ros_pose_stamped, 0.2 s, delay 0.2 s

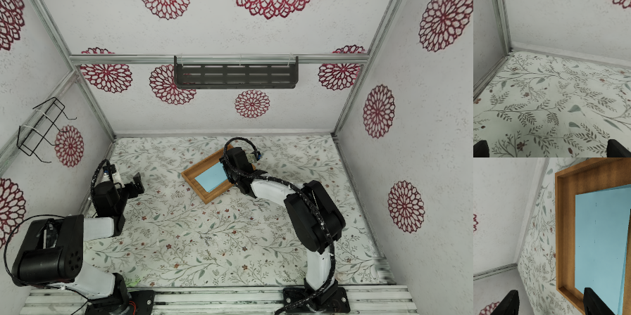R 460 -26 138, 78 33 -53, -42 -35 -84, 54. L 399 363 121, 94 15 -29, 18 -98 9, 92. Camera -134 -55 875, 64 -1 -77, -1 -100 0
right_pose: {position: {x: 0.4597, y: -0.0256, z: 0.1379}, orientation: {x: -0.763, y: 0.424, z: -0.300, w: 0.384}}
right_gripper: {position: 0.0541}
left_pose: {position: {x: 0.3990, y: 0.3632, z: 0.1209}, orientation: {x: -0.798, y: -0.100, z: -0.595, w: 0.019}}
left_gripper: {position: 0.0922}

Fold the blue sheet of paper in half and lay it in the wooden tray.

right_pose: {position: {x: 0.4535, y: -0.0341, z: 0.1265}, orientation: {x: -0.778, y: 0.426, z: -0.292, w: 0.357}}
right_gripper: {position: 0.0550}
left_pose: {position: {x: 0.3990, y: 0.3633, z: 0.1211}, orientation: {x: -0.797, y: -0.100, z: -0.595, w: 0.019}}
